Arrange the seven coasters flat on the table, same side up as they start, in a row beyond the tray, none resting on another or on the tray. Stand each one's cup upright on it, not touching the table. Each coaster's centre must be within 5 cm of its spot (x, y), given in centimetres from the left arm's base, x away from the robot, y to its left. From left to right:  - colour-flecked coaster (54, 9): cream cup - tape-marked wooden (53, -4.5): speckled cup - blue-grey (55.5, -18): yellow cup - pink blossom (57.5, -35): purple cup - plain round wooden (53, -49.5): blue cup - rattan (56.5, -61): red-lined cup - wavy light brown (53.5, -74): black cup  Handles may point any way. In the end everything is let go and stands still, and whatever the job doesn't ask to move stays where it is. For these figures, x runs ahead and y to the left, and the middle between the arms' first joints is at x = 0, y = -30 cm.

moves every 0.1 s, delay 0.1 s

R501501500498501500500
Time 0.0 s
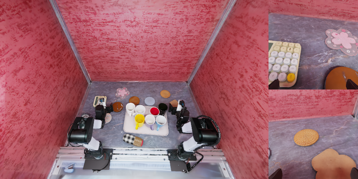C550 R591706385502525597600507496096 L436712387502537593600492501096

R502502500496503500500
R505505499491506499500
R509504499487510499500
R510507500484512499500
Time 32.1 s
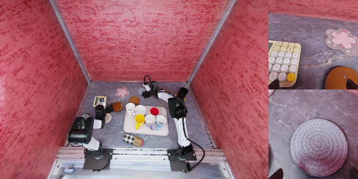C550 R527724429457574552580504560093 L436712387502537593600492501096

R503482508506502501500
R503483508505502501500
R502484507505502501500
R502488506504502501500
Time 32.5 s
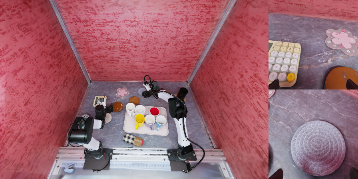C550 R527722429457573553580503560093 L436712387502537593600492501096

R501494504
R501499502
R501503500
R501504499
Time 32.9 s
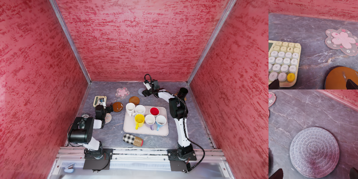C550 R527719431458571557581501559093 L436712387502537593600492501096

R500504498
R500504498
R500504498
R500504498
R500503499
R500503499
hold
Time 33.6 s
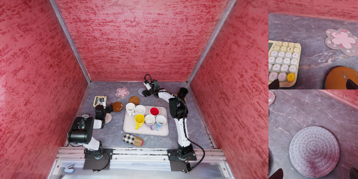C550 R527719431458571556581501559093 L436712387502537593600492501096

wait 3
R494500496500497500500
R488499493500494500500
R476498486499487499500
R465497479499482499500
R463496479499481499500
R457495476499479500500
R455494476499477500500
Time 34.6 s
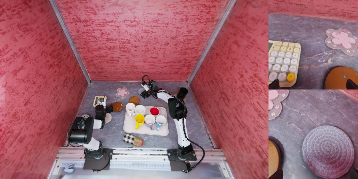C550 R521720426453572551574501568093 L436712387502537593600492501096

R462497478499479500500
R460503476498478499494
R459512473497477499494
R462516474496479498500
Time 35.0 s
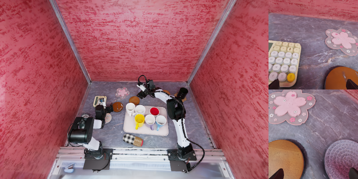C550 R510715421444571543561500580090 L436712387502537593600492501096

R464521473495480498500
R469522475495482498500
R474520478496484498500
R478518481496486499500
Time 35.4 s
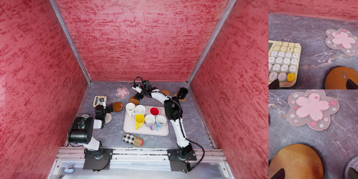C550 R500717415439571533547499588088 L436712387502537593600492501096

R480516483496487499500
R482515485496489499500
R484515485496490499500
R485516485496491499500
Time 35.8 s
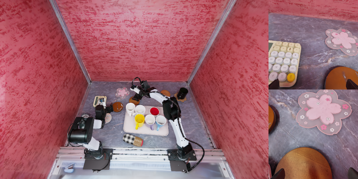C550 R496717413437572528540499592088 L436712387502537593600492501096

R485517485496491499500
R485517486496491499500
R486516487496491499500
R489515489496493499500
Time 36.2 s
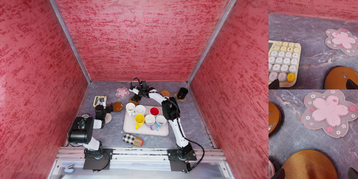C550 R494718411436572526536499593088 L436712387502537593600492501096

R491514489496494500500
R492514490495495500500
R492514490495495500500
R493514490496495500500
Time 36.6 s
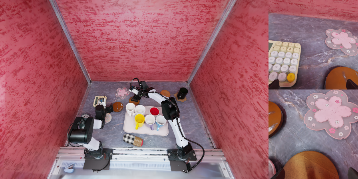C550 R493718411435572524534499594088 L436712387502537593600492501096

R494513491496496499500
R496508493497497499500
R498503497
hold
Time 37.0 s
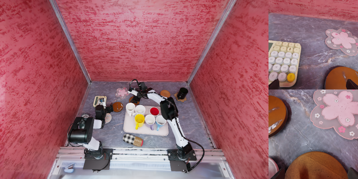C550 R491722408435574519530502595088 L436712387502537593600492501096

R501498501
R501498502
R501499502
R501499502
R501499502
R501499502
R501499502
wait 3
R492500504
R483501507
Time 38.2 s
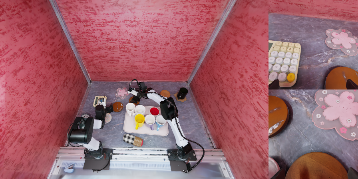C550 R491722408435574518530502596088 L436712387502537593600492501096

R475508510
R469518506
R479532499497502498500
R491540495496502497500
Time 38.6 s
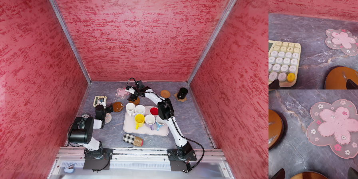C550 R483722413432571520528499596088 L436712387502537593600492501096

R503537494496503497500
R505529498499503498500
R505521499499503498500
R504512501500503499500
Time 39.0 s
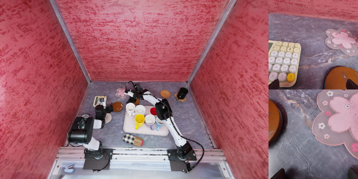C550 R482730410433572517527502596088 L436712387502537593600492501096

R505510500499503498500
R505510499498503498500
R510505496499501499500
R515501494500499500500
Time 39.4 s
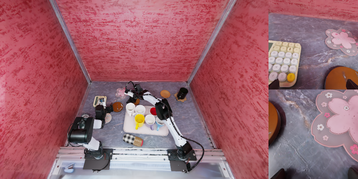C550 R481731411432571518527501596088 L436712387502537593600492501096

R528503489498496499500
R539505486497493497500
R535505489497494497500
R539505490497493497500
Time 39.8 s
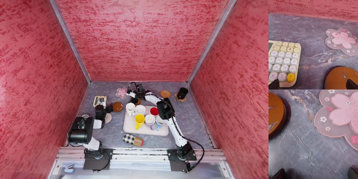C550 R487730409430570516524501597088 L436712387502537593600492501096

R542506489497492497500
R537507487497493496500
R542508486496493496500
R546508484496492495500
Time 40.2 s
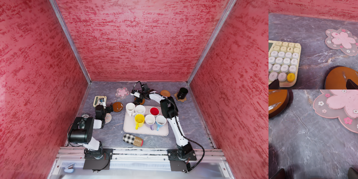C550 R497730409429569512518501598088 L436712387502537593600492501096

R539508484496493495500
R543510486495494495500
R546511486495494496500
R538511485495495496500
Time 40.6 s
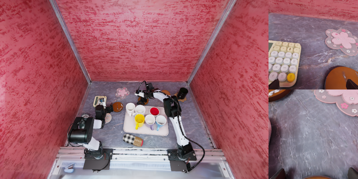C550 R507730408428569508511500599088 L436712387502537593600492501096

R543513487494495495500
R546515488493495494500
R540516488493496494500
R543517493493497494500
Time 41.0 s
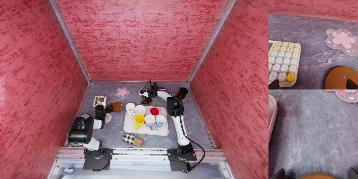C550 R518729408427569505507500600088 L436712387502537593600492501096

R543517496493497495500
R534517494494497496500
R538517496494498496500
R541517499494499496500
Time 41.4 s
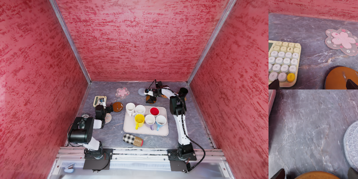C550 R529729411428569504506500600088 L436712387502537593600492501096

R537518499494499496500
R536517501495500495500
R534516501495500495500
R523515499496500495500
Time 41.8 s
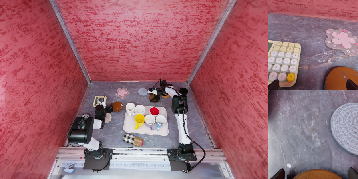C550 R539729415428569505507499600088 L436712387502537593600492501096

R515514496496500495500
R504509494496500495500
R497504495496500495500
R493489496495500496500
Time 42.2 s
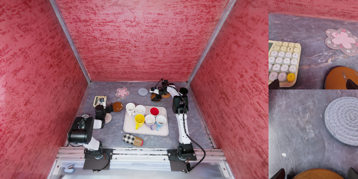C550 R543729417429570506507498600088 L436712387502537593600492501096

R490474498495500497500
R489471495495500498500
R491475490494500498500
R495491485491500498500
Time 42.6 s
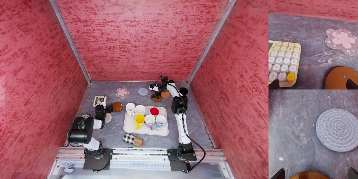C550 R541721420430571509507495600088 L436712387502537593600492501096

R498498487492501498500
R499502490493501499500
R499505490493501499500
R498505490494500499500
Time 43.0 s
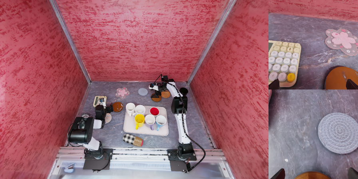C550 R540718419430571507507497600088 L436712387502537593600492501096

R498505491494500499500
R498505493495500499500
R498504495497500499500
R499502498
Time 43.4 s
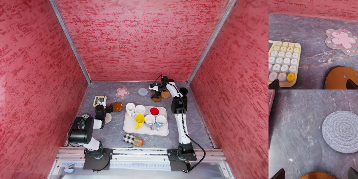C550 R540719417431572504507501600088 L436712387502537593600492501096

hold
hold
hold
R498500505500502501500 L501500503499502500500
R496500509500505503500 L502500506497505500500
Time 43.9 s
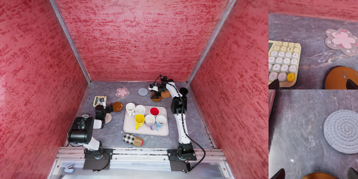C550 R540719417431573503507502600088 L436712387502537593600492501096

R491501521501511506500 L507500514494511501500
R486503532502516510500 L509500521492516502500
R482499539504519513506 L511503524489520504500
R479490546507520515506 L514511522486524504500
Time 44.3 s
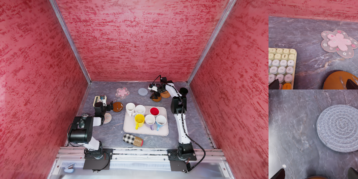C550 R538725421430571508519507598089 L437709393510539592599492492096

R481481542510517514506 L517516519484526505500
R483474538511513512500 L517518517483526505500
R488472526510508509500 L518518516483526506495
R492468520510504507500 L517518515483527506495
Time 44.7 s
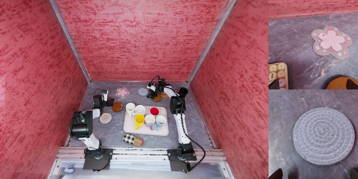C550 R534729430428566521535508593095 L441709402527549583596495472095

R495472513508501505500 L516519514484527507495
R497474509507500504500 L515520512484526507500
R497474507507499504500 L515521510484526507500
R497475507507499504500 L515521509484526507500
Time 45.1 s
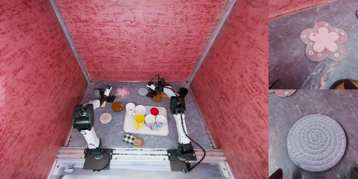C550 R533728432427564524538507592095 L445711412540560569587499450090

R497476506507499503500 L515520509485526508500
R498478505506499503500 L515521507485527508500
R499484503504499502500 L516521505485526508500
R500493501 L515521501486524507500
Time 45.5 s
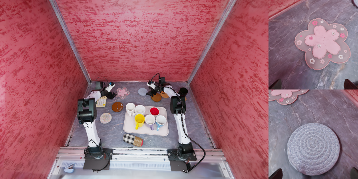C550 R533722434425561528537503593095 L446714422547570554574502433090

R501502499 L515520494487520505500
R501505499 L516518490488518503495
R502505499 L514516491489516502495
R501505499 L513514493490514502500
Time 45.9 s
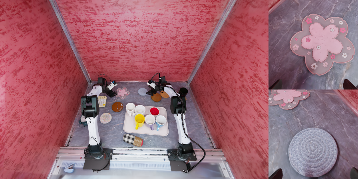C550 R532720434425559528536502593095 L448717426548577541561503421087

R501505499 L512513493491513501500
R501505499 L512512492491511501500
R501505499 L511512492491511501500
R501505499 L510513493491510501500
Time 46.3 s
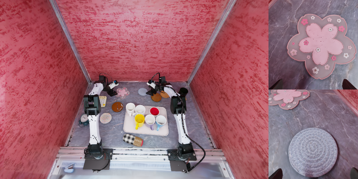C550 R532720434425559528536502593095 L450718428549580534553503415086

R501505499 L509512491492508501500
R501504500 L508512487492506500500
R501504500 L506511486492504499500
R500504500 L505510489494503499500
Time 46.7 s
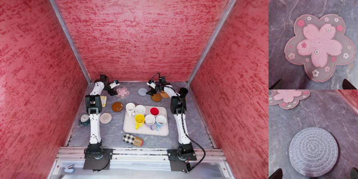C550 R532720434425560528536503593095 L451719429550582529548502412086

R500503500 L505509491495502499500
R500503501 L505509491495502499500
R500503501 L505509492495502499500
R500503501 L504507494496501499500
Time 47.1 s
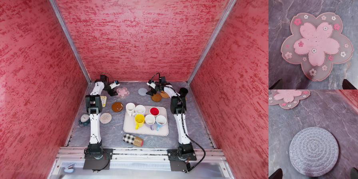C550 R532720434425560527536503593095 L452720427550583526547500412086

R500503501 L503503497
R500503501 L501498500
R500503501 L501495501
R500503501 L501496502
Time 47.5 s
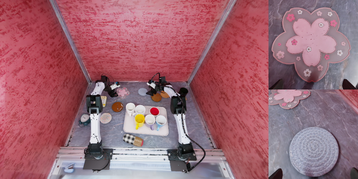C550 R532720434425560527536503593095 L452722426550584523546496411086

R501502501 L501496502
L501496501
L500496501
L500496501
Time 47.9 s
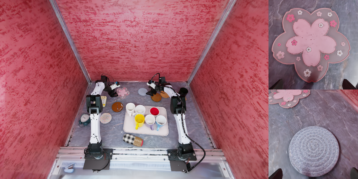C550 R532721434425560527536503593095 L452722426550583523546496411086

L500497501
L500497501
L500497501
L500497501
L500497501
L500497501
L500498501
L500498501
L500498500
L500498500
L500506501
L500514502
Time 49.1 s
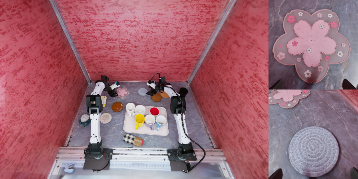C550 R532721434425560527536503593095 L453722426551583523546497411086

L501524502500499500500
L501534501
L501534498
L500530497
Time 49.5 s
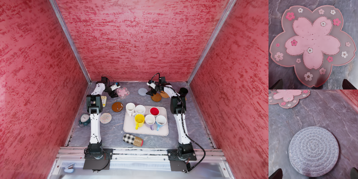C550 R532721434425560527536503593095 L453726427551583525546498411086

L500523498
L500515499
L500509501
L500510499
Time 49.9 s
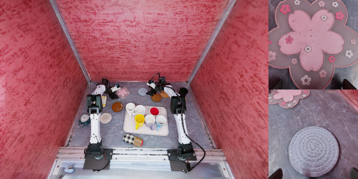C550 R532721434425560527536503593095 L453731426551583525546498411086

L505510500
L510510502
L511513502497499500495
L511515503498499500495
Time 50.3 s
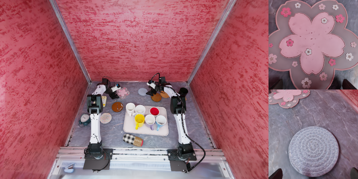C550 R532721434425560527536503593095 L454730427551582525546499411085

L505517503497498500495
L500517502497498501495
L498517501497498501495
L498515501498499501495
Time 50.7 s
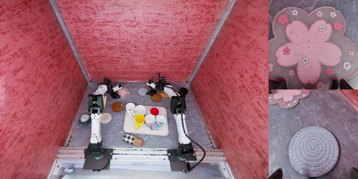C550 R532721434425560527536503593095 L457730427551582525547498411077

L498515501498499501495
L498515500498499501495
L498513500498499501495
L498512498497499501495
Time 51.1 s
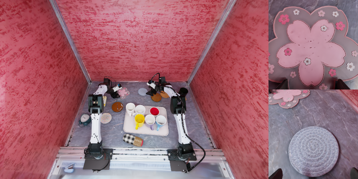C550 R532721434425560527536503593095 L457731428552582526547499412070

L498511497497500501495
L498511496497500501495
L497511495496500502495
L497511494496500502495
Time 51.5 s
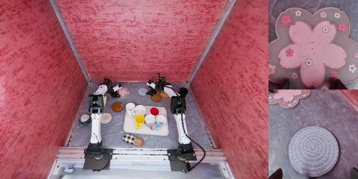C550 R532721434425560527536503593095 L457731429552581527547499412066

L497511494497500502495
L497503494496500502508
L498495495496500502500
L496481497497500502500
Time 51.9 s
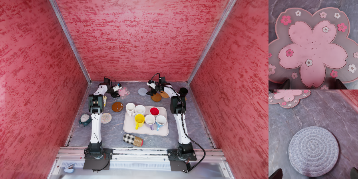C550 R532721434425560527536503593095 L457731429552581527547499412066

L495468499
L488465498
L484466499
L483470498
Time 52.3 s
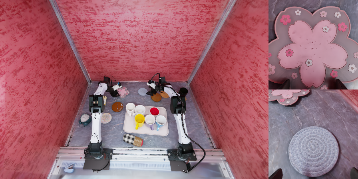C550 R532721434425560527536503593095 L456728429550584523547496412066

L480474499
L482476501504501499500
L487477502504501498500
L490476503505502498500
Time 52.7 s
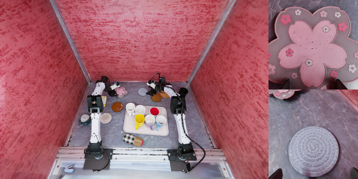C550 R532721434425560527536503593095 L451726427549585521548494413066

L491476504506502498500
L490475504506502498500
L490475504506502498500
L492475505506501498500
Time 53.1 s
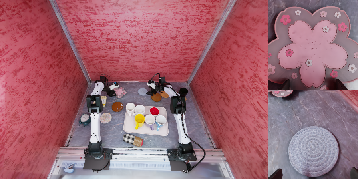C550 R532721434425560527536503593095 L448726427549585520548493413066

L495476505506502497500
L498477505506502497500
L499477505506502497500
L499477505506501497500
